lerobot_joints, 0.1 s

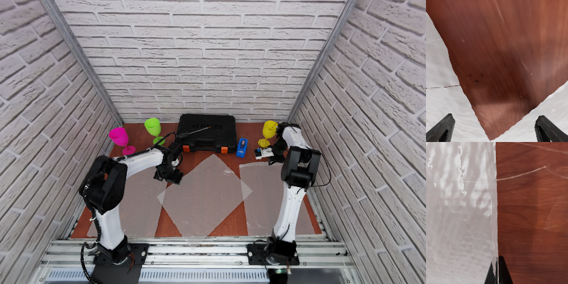R joints -13 136 116 -79 -6 -104, 417 -385 39, -13 13 -98, 99 2 -13, 2. L joints -25 114 76 -55 -2 -13, 314 161 17, -4 5 -100, -22 -97 -4, 89. Camera -52 -54 805, 63 -1 -78, 0 -100 1
{"right_j1.pos": -13.1, "right_j2.pos": 135.5, "right_j3.pos": 116.2, "right_j4.pos": -79.0, "right_j5.pos": -5.9, "right_j6.pos": -104.4, "right_grip.pos": 2, "left_j1.pos": -24.8, "left_j2.pos": 113.9, "left_j3.pos": 76.2, "left_j4.pos": -55.0, "left_j5.pos": -1.6, "left_j6.pos": -12.9, "left_grip.pos": 94}

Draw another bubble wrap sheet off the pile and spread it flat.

{"right_j1.pos": -13.8, "right_j2.pos": 138.1, "right_j3.pos": 118.8, "right_j4.pos": -81.4, "right_j5.pos": -6.1, "right_j6.pos": -103.8, "right_grip.pos": 40, "left_j1.pos": -25.0, "left_j2.pos": 112.4, "left_j3.pos": 74.7, "left_j4.pos": -53.7, "left_j5.pos": -1.6, "left_j6.pos": -13.1, "left_grip.pos": 95}
